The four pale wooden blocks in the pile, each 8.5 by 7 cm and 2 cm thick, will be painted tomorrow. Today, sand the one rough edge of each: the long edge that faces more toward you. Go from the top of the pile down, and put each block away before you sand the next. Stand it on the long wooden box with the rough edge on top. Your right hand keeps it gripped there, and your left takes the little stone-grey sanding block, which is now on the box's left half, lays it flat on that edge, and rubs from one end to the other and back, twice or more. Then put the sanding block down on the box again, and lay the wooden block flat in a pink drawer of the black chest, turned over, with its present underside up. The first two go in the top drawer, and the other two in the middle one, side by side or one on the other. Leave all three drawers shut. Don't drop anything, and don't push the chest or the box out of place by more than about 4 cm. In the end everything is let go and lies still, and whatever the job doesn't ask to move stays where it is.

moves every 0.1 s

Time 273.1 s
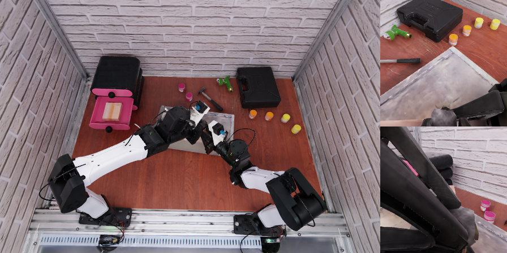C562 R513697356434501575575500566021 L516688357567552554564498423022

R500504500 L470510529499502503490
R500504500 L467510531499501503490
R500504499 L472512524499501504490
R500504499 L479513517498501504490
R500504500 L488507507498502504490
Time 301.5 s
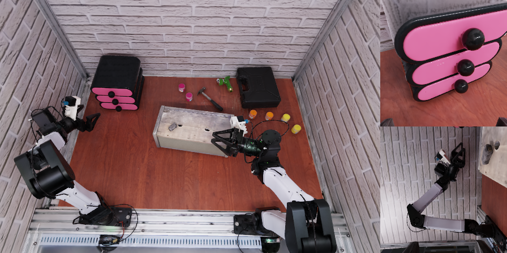C562 R524685340404502527501600497047 L395710385546534582588498452087

done
